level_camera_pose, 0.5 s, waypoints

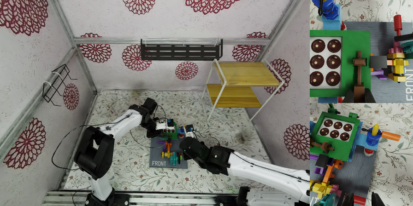R 154 682 304, -14 73 66, 98 -1 21, 25. L 29 709 376, 54 84 -4, -5 -1 -100, 10. Camera 833, -1 76 65, 100 1 0
R539670326486573566598499521025 L507677344554584496495499400010

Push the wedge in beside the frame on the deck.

R538670326486573567598500520024 L511677344554584496495499400000
